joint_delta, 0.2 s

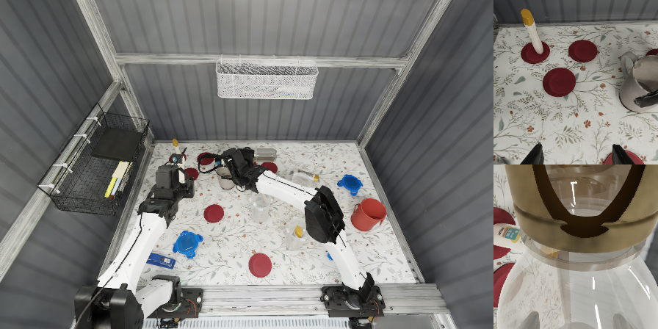R joints 48 133 115 -18 52 -62, 496 50 189, 91 -15 -38, 38 -4 93, 52. L joints -5 65 49 -21 -4 -3, 353 283 210, 81 -1 -59, -2 -100 0, 51. Camera -125 66 893, 63 -2 -78, -1 -100 1

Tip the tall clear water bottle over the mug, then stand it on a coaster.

R449443402668401744489 L500500500500500500501
